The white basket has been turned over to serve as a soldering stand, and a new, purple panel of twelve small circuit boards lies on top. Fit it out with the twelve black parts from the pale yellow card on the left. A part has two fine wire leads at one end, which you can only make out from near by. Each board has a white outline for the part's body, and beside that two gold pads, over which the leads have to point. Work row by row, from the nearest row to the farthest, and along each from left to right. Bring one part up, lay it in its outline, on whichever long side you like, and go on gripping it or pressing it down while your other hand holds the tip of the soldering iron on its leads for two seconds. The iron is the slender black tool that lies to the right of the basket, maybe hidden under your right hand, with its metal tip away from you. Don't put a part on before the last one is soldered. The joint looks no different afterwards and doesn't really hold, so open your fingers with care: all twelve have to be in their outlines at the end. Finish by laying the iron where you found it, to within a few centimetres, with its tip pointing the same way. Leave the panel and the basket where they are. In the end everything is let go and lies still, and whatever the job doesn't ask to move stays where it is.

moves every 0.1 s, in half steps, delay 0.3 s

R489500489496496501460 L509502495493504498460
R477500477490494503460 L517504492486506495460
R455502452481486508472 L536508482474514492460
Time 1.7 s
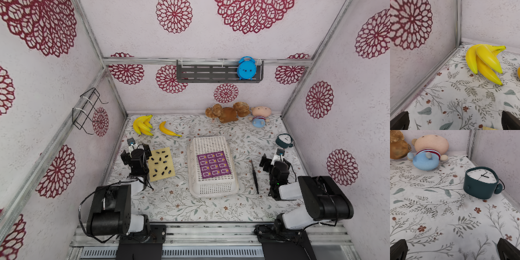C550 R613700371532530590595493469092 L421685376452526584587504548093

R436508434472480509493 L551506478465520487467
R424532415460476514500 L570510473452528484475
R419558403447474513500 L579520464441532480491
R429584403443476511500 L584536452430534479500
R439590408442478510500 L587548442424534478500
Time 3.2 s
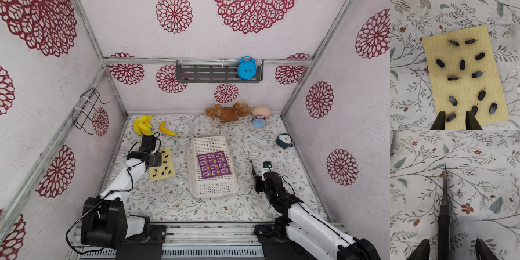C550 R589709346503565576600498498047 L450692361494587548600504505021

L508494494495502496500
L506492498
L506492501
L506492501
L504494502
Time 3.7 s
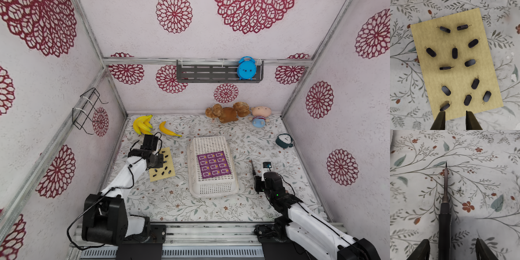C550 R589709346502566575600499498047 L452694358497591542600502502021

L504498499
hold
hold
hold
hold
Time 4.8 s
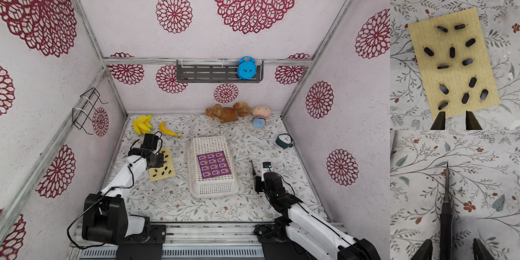C550 R589709346502566575600499499038 L453693358499591541600501500021

R491516525511502501500 L536580505503556500500
R499514518511504501500 L530554512507548499500
R504510518512504503500 L524538517510540500500
R504506515511504501500 L515522513510528500500
R506504511511504501500 L509514505507518499500
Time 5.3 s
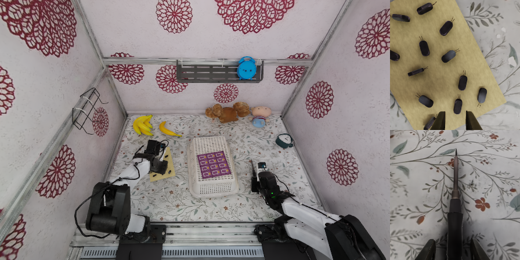C550 R586716347501569572600498501035 L459708357511593535596499473021

R505498509508504501500 L503510498504510499500
R506496505507504499500 L501510494502506499500
R508496504504504499500 L501512492
R508498504504504499500 L501512492
R510498503504504499500 L499510493
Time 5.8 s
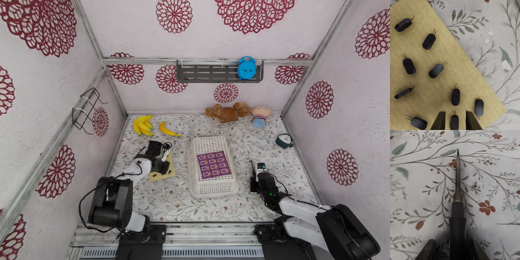C550 R585718349500567575600500501035 L461709360515591538593500463021

R508500501 L499504498
R507502499
R504502499
hold
hold
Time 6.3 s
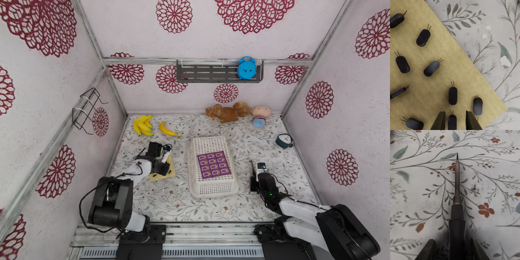C550 R586717349500565576600500500035 L461711359516591538592500461021

hold
hold
hold
R500502500500500500465 L501504502
R500500500500500500465 L501510504
R500500500500500500486 L501518512
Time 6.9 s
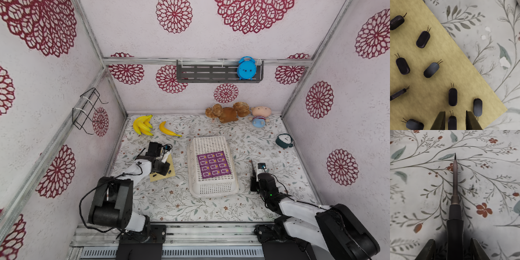C550 R586717349501565576600499499035 L461711359516591538592500461021

R497500500500500500486 L502526516498502501500
R497500500500500500486 L502528516
L501524514
R500496500 L501516512
R500494500 L502512509
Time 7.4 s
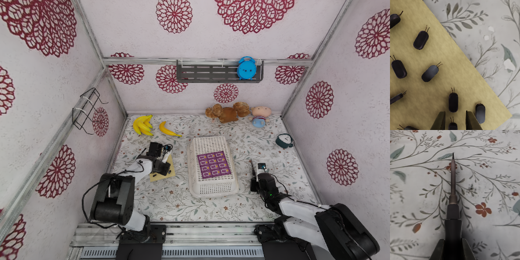C550 R586717349501565576600499499015 L461715360516592536592500461021

R500484500 L501508504
R501476502 L501506504
R500476503 L500504503
R498482507 L500504503
R496490505 L500504500
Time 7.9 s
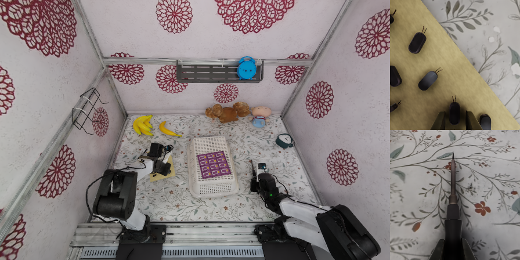C550 R586717349502565576600499499015 L461716361516591537592500460021

R498490507 L500506500
R496488508 L500504500
R496486508
R496488508
R499490506
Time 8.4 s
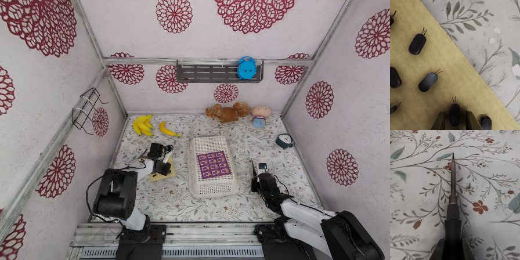C550 R587716348502566575600499499015 L461717361516591537592500460021

R500496503
R500496503
hold
hold
hold
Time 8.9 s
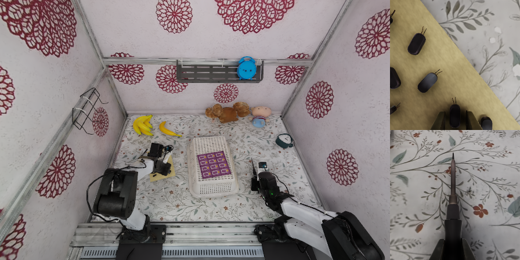C550 R586715349502565576600499498015 L461717361516591537592500460021

hold
R500484500 L500500500500500500487
R500470500 L500500500500500500487
R500442500499490496490 L500500500500500500493
R500428497496480488490
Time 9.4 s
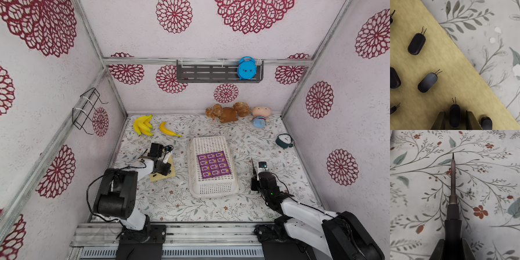C550 R586714349502565576600499498015 L461717361516591537592500460015

R500424490488462479490 L500488500
R498432481481446469490 L499476498
R493440475476434463490 L502450496500508500500
R485444471476424460490 L504424495500516500500
R478444469476420460490 L521388494504532499500
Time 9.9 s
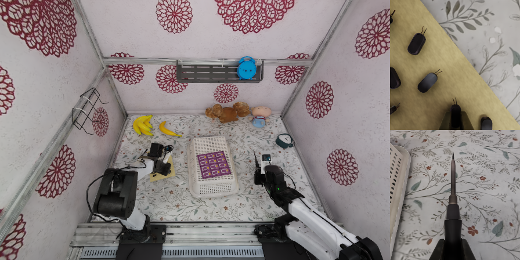C550 R587694353498560580600494507015 L461717361516592537592500460009

R473442465478418462490 L536368487503542498500
R464442460479418463490 L561362468500556497500
R457442452477418464490 L583364450496564498500
R449454438477418464490 L602372433493572501500
R443460427479420466490 L609376425491572502500
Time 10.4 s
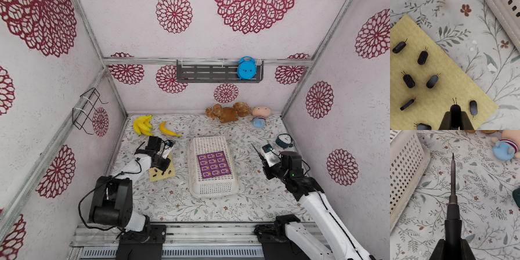C550 R588675352485567572585472544015 L465699362522590537584502445009

R435478416479422466490 L608390418491570502500
R426490411477424467490 L610402414490566500500
R426504418478432472490 L604438412487560503500
R435510429479442470490 L596464412487554503500
R445518449483452472490 L583490425488546504500
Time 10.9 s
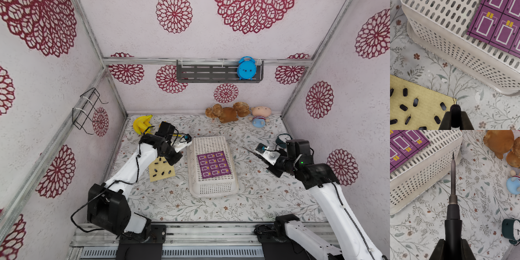C550 R577661344472576558549459577015 L488674354536590526550505414009

R450520463486458475490 L577502440491538502500
R459522476490468480490 L564512465496524501500
R461522482491474485490 L555518483498512497500
R467518487491484489490 L539512498499504496500
R473516491492490493490 L529512505
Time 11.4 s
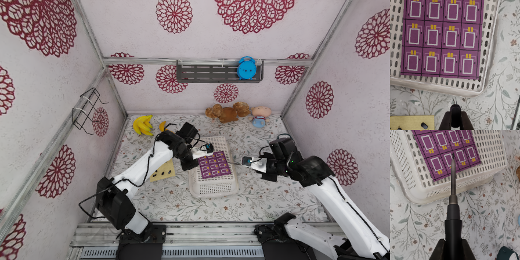C550 R565661336468585543514460590015 L506673341538592508521500402009

R484512492495496496490 L517508502
R492510493 L512504499
R495508494 L506500495
R495508494494498502490 L505498496
R494508492494498502490 L502500496
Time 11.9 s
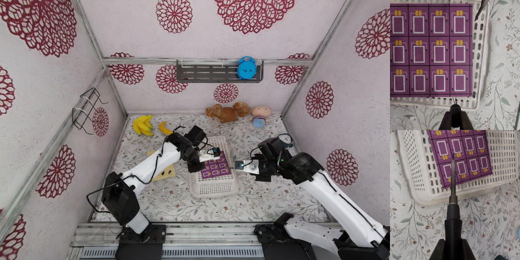C550 R560663335470587540506460592015 L511675342539592508518501402009

R494508492494498502490 L502500496
R494506492494498502490 L502500496
R494506492494498502490 L502498496
R495506494494498502490 L502500496
R496506495
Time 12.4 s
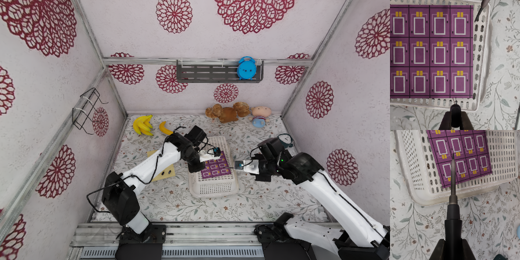C550 R560663335470587540506460591015 L511676342539592508519500402009

R499506496
R500504497
R502504496
R503504498
hold
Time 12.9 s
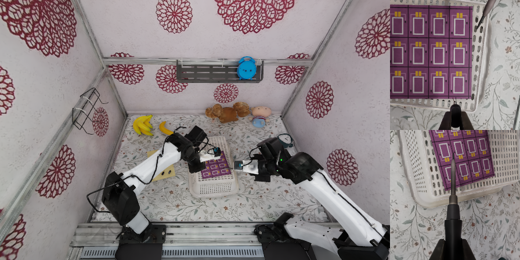C550 R559664334468587538506462592015 L512676341540591507519499402009

hold
R500506500 L502506499
R497508500 L502512499503502500500
R491514502 L506526498
R484518502 L512532499
R478524507503498500490 L514534502508500497500
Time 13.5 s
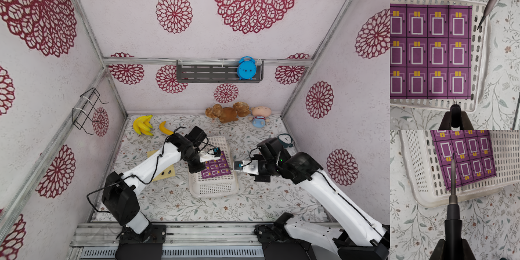C550 R560664334469587537506463593015 L512676341540592507519499402009

R474528512506498501490 L518530506509498495500
R472526517508500501490 L519522511509498495500
R469526519510500503490 L519514515511498494500
R470518521511502504490 L518508519511498494500
R473516524511502504490 L514508517509496498500
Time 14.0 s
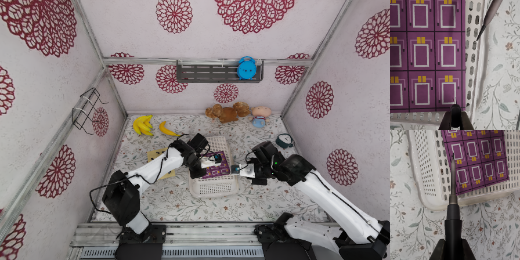C550 R557670332469589533503466594015 L513685338539592504517497402009

R476510524510502503490 L508504517507496499500
R479508522510502503490 L505502514506498501500
R482504519510502503490 L500502513
R488502517508502501490 L499504511
R491498517508502501490 L499502511
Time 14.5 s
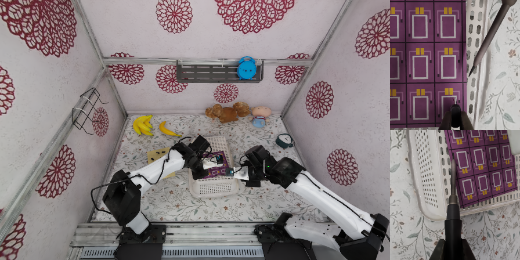C550 R552675333468588534502465594015 L516687339542591507517499402009

R494496515508504501490 L499502511
R495496514508502501490 L497502510
R497496512507502499490 L499500508
R498496514507502499490 L498498507
R499494511 L498498504
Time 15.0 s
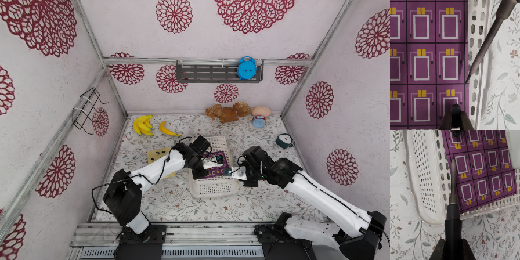C550 R551676333467588535502464593015 L516687340541591507518500402009

R496496508
R498498504
hold
hold
hold
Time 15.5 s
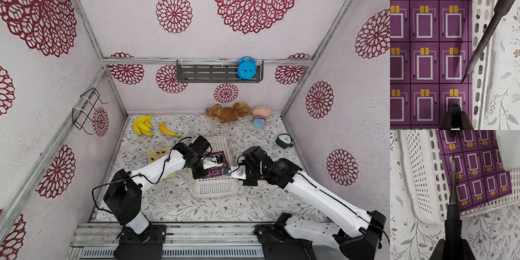C550 R550676335468587537503461592015 L516687340540591508518501402009

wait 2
R494502502 L501502502
R490506503 L500506503
R490504503 L500506503
R487504503 L498510501
R487504503 L497514500
R488506504 L496516498
R491508505 L496520498
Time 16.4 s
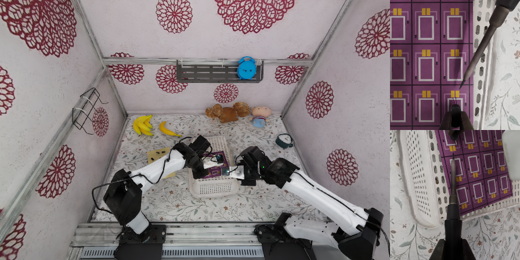C550 R549676335468587537502462592015 L516687341541591509518502402009

R492508503 L495520496
R496510501 L495518496
R497510500 L495518496
R500506500 L495516496
L495514496
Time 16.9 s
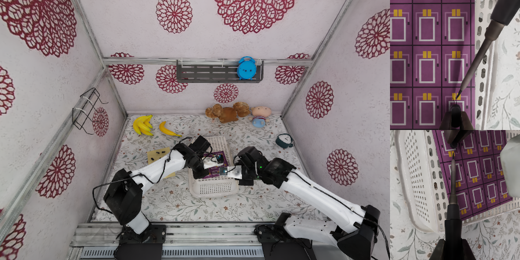C550 R547678336467587537502461592015 L517688341542590510518502402009

L495514496
L494514495
L495512496
L496506498
hold
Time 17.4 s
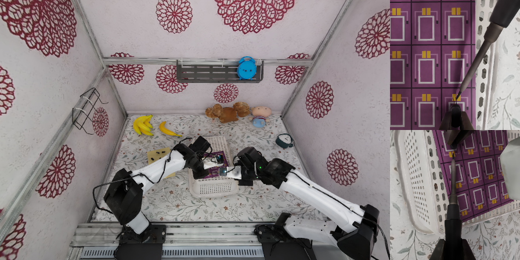C550 R547678336467587538503461592015 L516689341541591509518502402009

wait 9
L500502497
hold
hold
hold
hold
hold
L500500500
L499498498
hold
hold
hold
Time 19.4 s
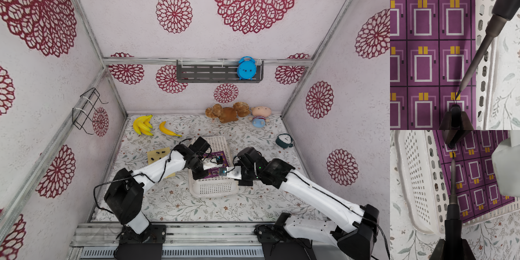C550 R547678336467587537503461592015 L516690341541591509518501402009

hold
hold
hold
hold
hold
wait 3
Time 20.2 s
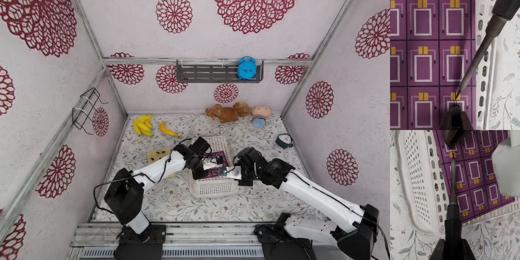C550 R547678336467587537503461592015 L516690341541591509518501402009

hold
hold
hold
hold
hold
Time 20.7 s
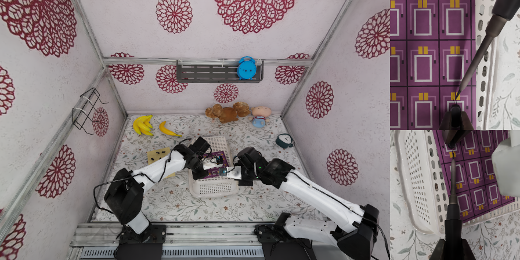C550 R547678336467587537503461592015 L516690341541591509518501402009

hold
R502498499 L500496500500498500513
R504496499 L500492500500498500513
R507490499 L501488502502498499510
R512484499 L502482506
